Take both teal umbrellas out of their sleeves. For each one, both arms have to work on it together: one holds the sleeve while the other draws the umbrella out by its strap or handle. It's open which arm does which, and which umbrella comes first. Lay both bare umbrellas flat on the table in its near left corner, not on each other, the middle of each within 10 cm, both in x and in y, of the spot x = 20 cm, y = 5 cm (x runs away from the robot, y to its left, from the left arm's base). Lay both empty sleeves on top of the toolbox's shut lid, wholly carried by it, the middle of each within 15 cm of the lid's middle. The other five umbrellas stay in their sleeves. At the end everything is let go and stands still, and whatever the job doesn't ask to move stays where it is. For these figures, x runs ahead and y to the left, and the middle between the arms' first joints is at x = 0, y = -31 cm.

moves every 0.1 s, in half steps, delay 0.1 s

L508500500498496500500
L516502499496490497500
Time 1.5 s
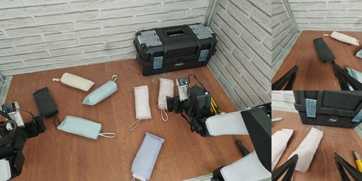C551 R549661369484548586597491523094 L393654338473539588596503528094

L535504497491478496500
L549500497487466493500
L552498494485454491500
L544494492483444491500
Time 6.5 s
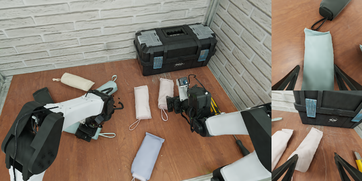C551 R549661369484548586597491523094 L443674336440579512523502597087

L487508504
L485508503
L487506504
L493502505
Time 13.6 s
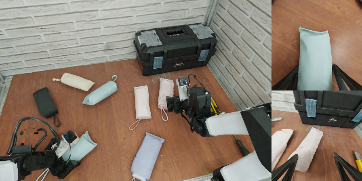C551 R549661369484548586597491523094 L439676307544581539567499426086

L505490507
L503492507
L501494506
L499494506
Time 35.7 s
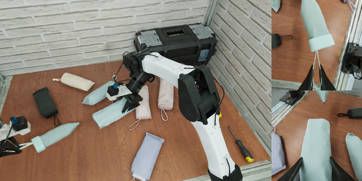C551 R484655346445571456440503580055 L407641300538592510542493409015

hold
hold
hold
hold
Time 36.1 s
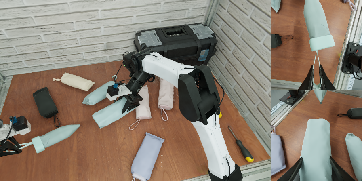C551 R484655346445571456440503580055 L407641300538592510542493409015

hold
hold
hold
hold
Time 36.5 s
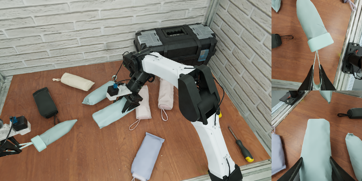C551 R484655346445571456440503580055 L407641300538592510542493409015

hold
hold
hold
hold
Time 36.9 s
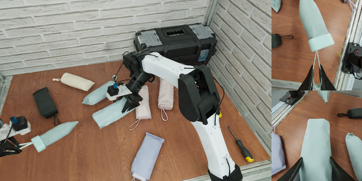C551 R484655346445571457440503580055 L407641300538592510542493409015

hold
hold
hold
hold
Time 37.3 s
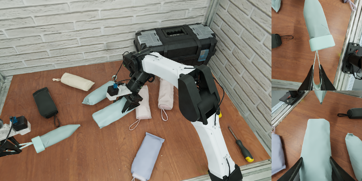C551 R483655346445571457440503580055 L407641300538592511542493409015

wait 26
R509492506502504500490
R514484511504508501490 L500500498500496500490
R530464524507518504490 L497500495500492500490
R546448536509528506490 L495500495500488500490
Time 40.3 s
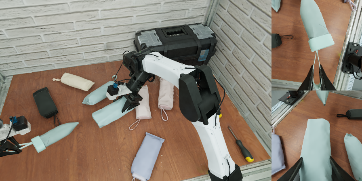C551 R484653347443571458441501581055 L407641300537592510542493410015

R544454535509528506490 L497502493500490500490
R543454541509530506490 L498504491500488500490
R541458541507530505490 L496506489498484500490
R539464538506530503490 L494504489500484500490
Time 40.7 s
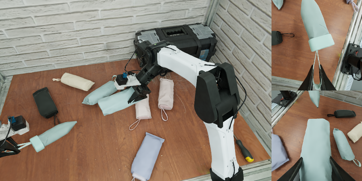C551 R491644353435571472453493588055 L406641299536592513547494412015

R543458539507532504490 L492504488500480500490
R548452544509534506490 L492506488500476500490
R543460541507530504490 L492506488500478500490
R550466548509532504490 L490506488500472500490
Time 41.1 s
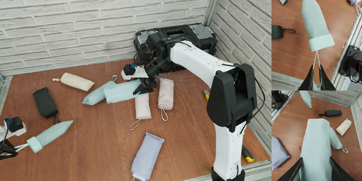C551 R497635359429569485467486593055 L404641297534593516556494417015

R555474554510534502490 L486506487500468500490
R550484546506532499490 L488506489500470500490
R555490554510534500490 L486506489500468500490
R560498559513534498490 L484508487500466500490
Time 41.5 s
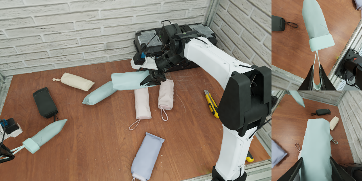C551 R505629365426567499482481596055 L402641295531593520567494426015

R560504559511534496490 L484508487500466500490
R566502568513536496490 L484506487502464500490
R570502571515536497490 L482506488502464500490
R567504564515534497490 L482508490502466502490
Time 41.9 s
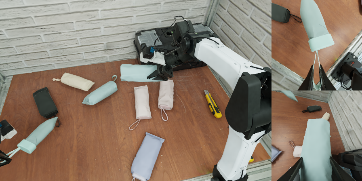C551 R514628373426566513496476597055 L400642292527593525579493439015

R570502569517536495490 L482508490502464502490
R570500571517538495490 L480508490502462502490
R566498568517536495490 L478506489502464502490
R572496571518538493490 L476506489500464502490
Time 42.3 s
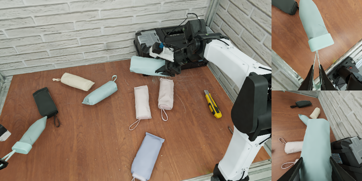C551 R523627381429565529511470595055 L399642289523593529589493455015

R575496574520538494490 L474508489499462504490
R570496567518536493490 L476508489499464504490
R574494570518538493490 L476508489501462504490
R578492572518538491490 L471508490501462504490
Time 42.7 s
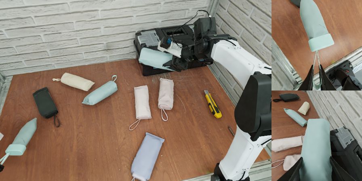C551 R533626390436563543525464590055 L396643286517593531596492472015

R572492567518536491490 L471508490501464506490
R576492570518538491490 L471508490501466506490
R579492575518540491490 L471506490501466506490
R574494572516538491490 L473506493501468506490
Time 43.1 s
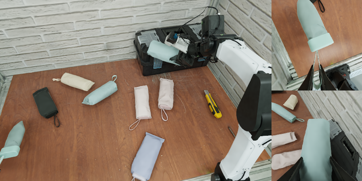C551 R542624398445561556536457583055 L394644284512594533599491489015

R579494577516540491490 L473506495501470506490
R584492582516542491490 L473506495501470506490
R578494581514538491490 L473506495502474509490
R582494581514540491490 L473512495502476509490
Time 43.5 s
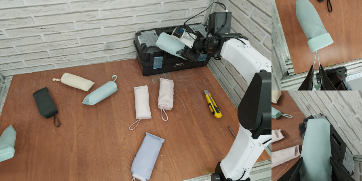C551 R552621405456559568547450573055 L393644282508594533599490504015

R584492582514542489490 L472516497502478509490
R579492575513540488490 L472518499502482509490
R583488577513542488490 L471534501502484511490
R587488578513542488490 L471550502502486511490
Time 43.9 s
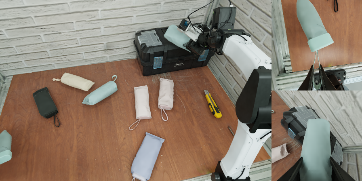C551 R561618414469556576554444563055 L392647280505594533598490514015

R583490573513540488490 L471552502502488511490
R583500577511540488490 L468562506504490513490
R580506583510538490490 L466572510505492515490
R567512574508532491490 L466562510505494515490
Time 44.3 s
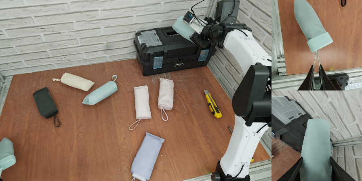C551 R569614423483553583559438552055 L393656278505595532597488520015

R554530576505526495490 L466560508511494516490
R545540574503522496490 L462554507517496520490
R536540568503518496490 L468548506517498518490
R531546559498516498490 L470542506517502518490
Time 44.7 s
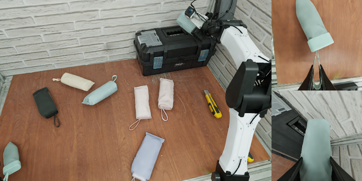C551 R574614433490550586561435545055 L392666277503594535597489523015

R527546550498514498490 L473538505515502517490
R525540548498512498490 L477536502515502515490
R524538535498512498490 L479528502511504514490
R522540533498512498490 L481522502508504514490
